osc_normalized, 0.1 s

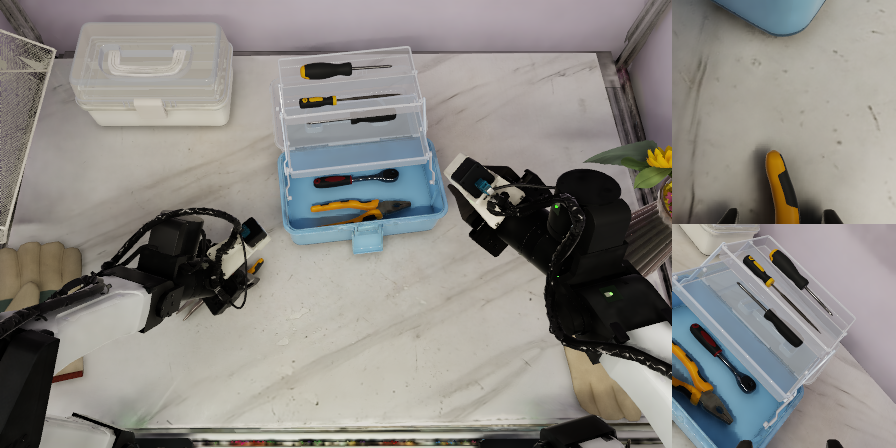R 334 -167 243, 78 49 -40, 63 -63 46, 33. L 287 148 15, 35 -48 -80, -80 -60 1, 33. Camera 1 4 855, 41 0 -91, 0 -100 0

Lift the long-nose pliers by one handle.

[0.000, 0.000, 0.000, 0.000, 0.000, 0.000, 0.32, 0.000, 0.000, 0.000, 0.000, 0.000, 0.000, 0.31]
